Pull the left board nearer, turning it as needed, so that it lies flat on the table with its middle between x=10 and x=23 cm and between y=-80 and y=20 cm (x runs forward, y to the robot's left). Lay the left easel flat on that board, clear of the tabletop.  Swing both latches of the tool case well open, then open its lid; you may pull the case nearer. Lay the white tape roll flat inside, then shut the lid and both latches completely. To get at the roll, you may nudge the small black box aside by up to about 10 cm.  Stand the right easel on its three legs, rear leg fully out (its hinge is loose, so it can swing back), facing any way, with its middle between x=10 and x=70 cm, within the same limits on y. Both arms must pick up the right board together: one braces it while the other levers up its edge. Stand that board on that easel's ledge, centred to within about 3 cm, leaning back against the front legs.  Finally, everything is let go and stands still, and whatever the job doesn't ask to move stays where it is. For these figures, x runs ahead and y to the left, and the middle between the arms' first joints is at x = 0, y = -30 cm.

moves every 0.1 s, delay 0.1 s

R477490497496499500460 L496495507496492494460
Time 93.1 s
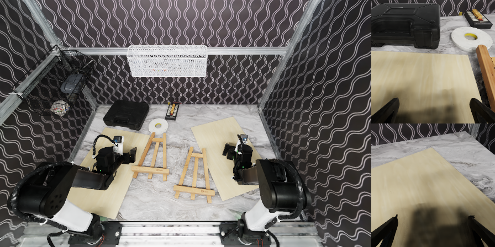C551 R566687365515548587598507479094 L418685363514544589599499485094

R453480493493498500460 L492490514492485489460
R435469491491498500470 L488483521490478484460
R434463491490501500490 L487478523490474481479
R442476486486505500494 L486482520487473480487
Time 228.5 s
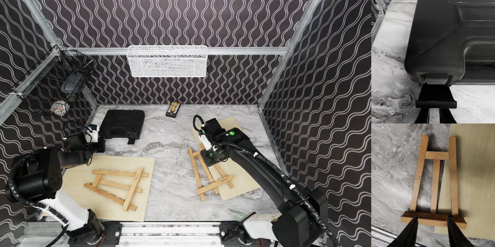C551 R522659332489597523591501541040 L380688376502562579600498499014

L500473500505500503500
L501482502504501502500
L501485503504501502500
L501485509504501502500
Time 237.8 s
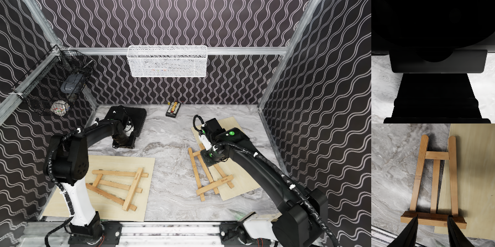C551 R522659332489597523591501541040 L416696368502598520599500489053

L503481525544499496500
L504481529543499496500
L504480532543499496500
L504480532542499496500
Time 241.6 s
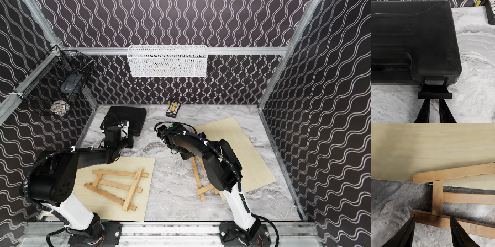C551 R507681354547584526538508408047 L418684381507561579600500492014

R509493498502502494500 L503488530504500499500
R508493498501501494500 L503492529503500500500
R507494498501500495500 L502493521
R504496499500500496500 L501494514
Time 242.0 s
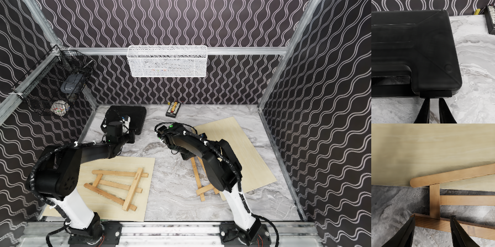C551 R508680354550582526535509407047 L419683388507559581600500492014

R502498499 L499495508
L499495507
R500502500 L499495507
R500504500 L500496507
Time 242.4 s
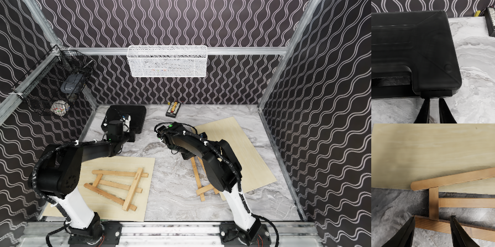C551 R509678354552581527535508407047 L419682389507559581600500492014

R499504500 L499495494501500500500
R499504500 L498494482499500500500
R499503500 L497494470
R499502500 L496492462497500500500
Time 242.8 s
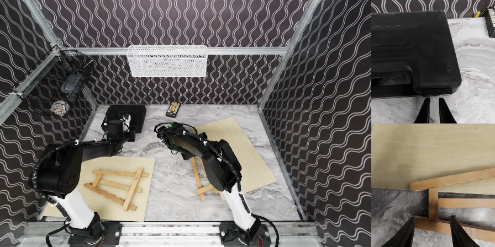C551 R509679354553581527535508407047 L419682389507559581600500492014

L485489471488500501500
L473489482479499501500
L464491489472498502500
L461493488467499502500
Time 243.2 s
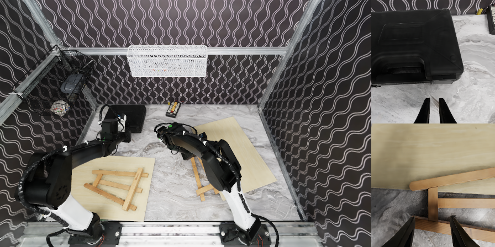C551 R509679354553581526535508407047 L414675385504564577600500494014

L465503480462501502500
L468516474457502501500
L481527467463503500500
L494529464472503498500
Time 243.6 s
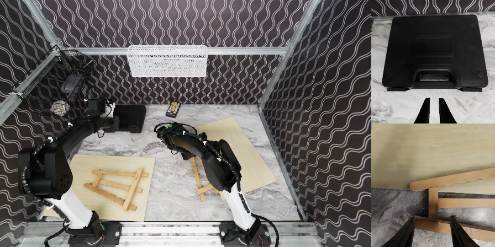C551 R509679354553581527535508407047 L400666391499579561600503499014

L504526464480504498500
L505518474487503497500
L505513482491503498500
L505511486493503498500
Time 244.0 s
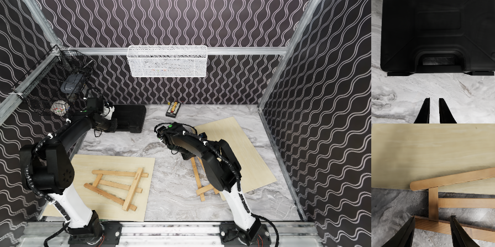C551 R509679354553581527535508407047 L398670385499588548600502497014

L504509489495502498500
L503507492496501499500
L501506495
L501505496
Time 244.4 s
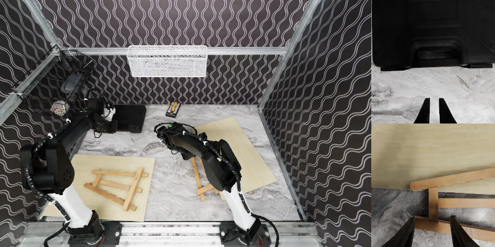C551 R509679354553581527535508407047 L399671383502590545600501495014

L500504498
L500503499
hold
hold
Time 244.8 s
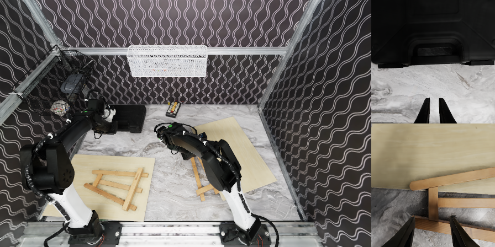C551 R509679354553581526535508407047 L400672382502590543600500495014

hold
R502505503501499500500 L508496490503508501485
R503510506502499499500 L516493480505517503485
R506514508502499498500 L522486471507524504500
R509517509502499496500 L527469475513529505500
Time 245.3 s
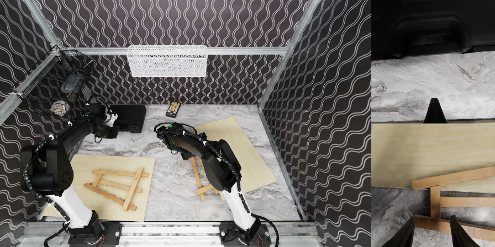C551 R508680354551581528535509407047 L401677376504592539599501488000

R513521508501499494500 L534459466516534505500
R518524508500499493500 L540461451516537505500
R521521508500499493500 L543466439515539505500
R520517509501500494500 L544468436515539505500
